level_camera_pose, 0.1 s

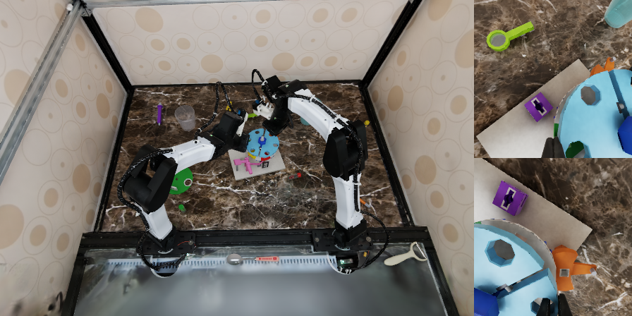R 123 807 543, -10 99 8, 69 1 72, 8. L 11 821 521, 44 72 54, 87 -20 -44, 0. Camera 923, -2 88 47, 100 2 0
R531702386490599508569501572008 L503705380544572554587480456000

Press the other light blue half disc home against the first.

R529702386489599509569501572000 L505705379545572553587479455000
